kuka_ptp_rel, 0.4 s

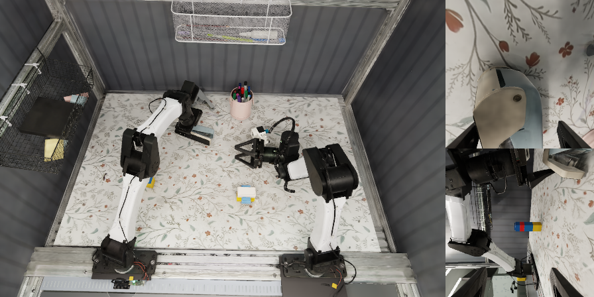R joints 12 116 46 60 -71 78, 358 -61 117, 11 99 -5, 3 -6 -100, 66. L joints -19 144 132 -62 0 -87, 523 127 39, 24 -10 -97, 90 -36 26, 78. Camera -155 -9 940, 54 1 -84, 2 -100 1

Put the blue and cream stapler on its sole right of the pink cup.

R: GRIP(65.2)
L: PTP_REL {A1 0.03, A2 0.05, A3 0.17, A4 -0.07, A5 0.11, A6 0.23}
L: GRIP(70.4)
